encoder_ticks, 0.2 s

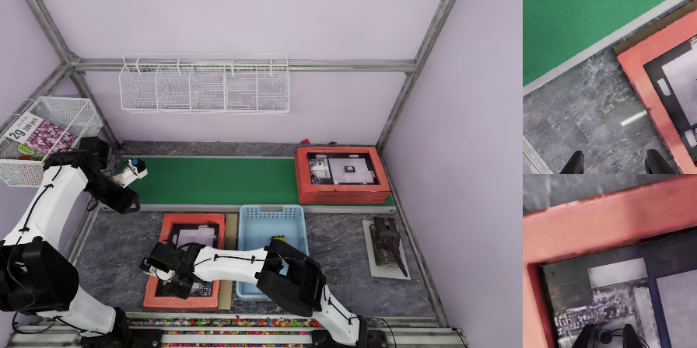R joints 72 126 94 -36 -2 -5, 154 179 32, 10 38 -92, 97 -23 1, 19. L joints 7 92 87 -73 8 36, 330 322 185, 20 -13 -97, -50 -86 1, 47. Camera -108 -61 873, 63 0 -78, 0 -100 1
2865,3479,3113,1642,2026,1988,19,2133,3092,3036,1213,2141,2462,47

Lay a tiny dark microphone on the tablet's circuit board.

2864,3472,3125,1609,2021,1988,36,2133,3092,3036,1213,2141,2462,48
